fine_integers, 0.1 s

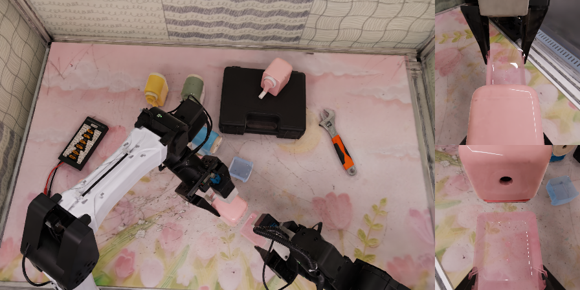R 156 -83 146, 39 55 -74, 81 -58 0, 54. L 227 16 180, -47 -67 -58, -81 58 -1, 54. Camera 77 22 911, 35 1 -94, 5 -100 0
15576,-8299,14557,-23632,-12074,-9138,5423,22654,1562,17950,10232,-19903,5370,5397

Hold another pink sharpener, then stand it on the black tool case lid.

15971,-7640,14358,-23658,-12089,-9025,1310,22681,1555,17936,10232,-19903,5371,1258
